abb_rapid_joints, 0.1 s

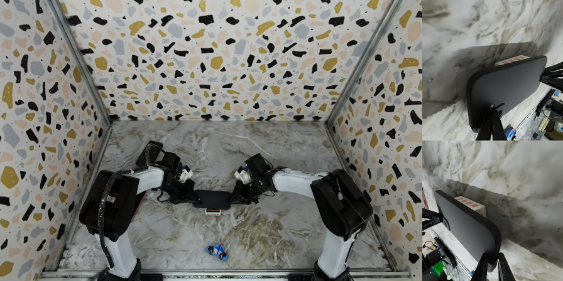R joints 30 108 59 -22 -35 36, 285 -34 38, -2 64 -77, 0 -77 -64, 12. L joints -17 104 55 -30 38 -21, 288 109 41, -2 -65 -76, 0 -76 65, 0. Camera -138 62 889, 65 -1 -76, 0 -100 1
T_ROB_R: MoveAbsJ [30.1,107.7,59.2,-21.6,-35.0,35.5], vmax, fine, tool0;
T_ROB_R: g_MoveTo 12.3;
T_ROB_L: MoveAbsJ [-16.7,104.1,55.3,-30.0,38.2,-20.6], vmax, fine, tool0;
T_ROB_L: g_MoveTo 0.0;

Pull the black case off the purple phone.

T_ROB_R: MoveAbsJ [30.2,107.3,58.9,-21.7,-33.9,36.3], vmax, fine, tool0;
T_ROB_R: g_MoveTo 11.0;
T_ROB_L: MoveAbsJ [-16.5,103.0,56.4,-32.1,36.9,-20.8], vmax, fine, tool0;
